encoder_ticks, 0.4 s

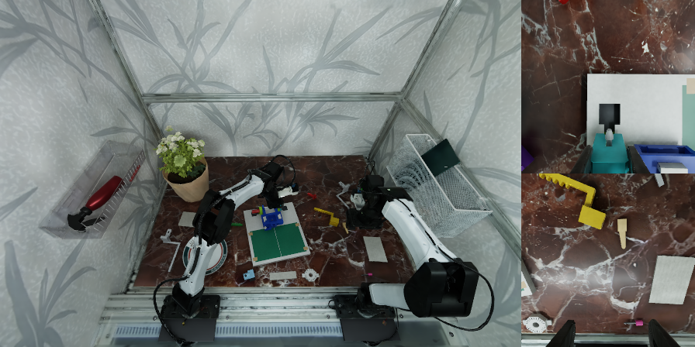R joints 1 77 64 -70 0 0, 243 -303 153, 13 0 -99, 0 -100 0, 59. L joints -34 130 106 -45 15 40, 397 -29 67, 10 -43 -90, -98 -21 -1, 27. Camera -125 54 902, 64 0 -77, 0 -100 -1
2054,2918,2778,1250,2048,2046,59,1656,3529,3255,1534,2224,2502,27

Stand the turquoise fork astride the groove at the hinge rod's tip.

2054,2918,2778,1251,2048,2046,60,1655,3541,3256,1535,2223,2502,0
